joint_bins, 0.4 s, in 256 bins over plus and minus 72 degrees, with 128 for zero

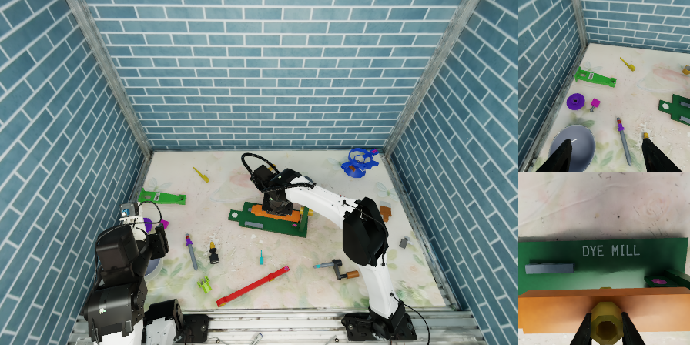R joints 43 125 107 -63 13 54, 358 -16 98, 26 -5 -96, -20 -98 0, 26. L joints 12 28 54 -57 0 0, 186 343 292, 84 17 -51, 20 -98 1, 66. Camera -126 62 903, 64 -1 -77, -1 -100 1

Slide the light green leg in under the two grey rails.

128 128 128 128 128 128 32 128 128 128 128 128 128 177
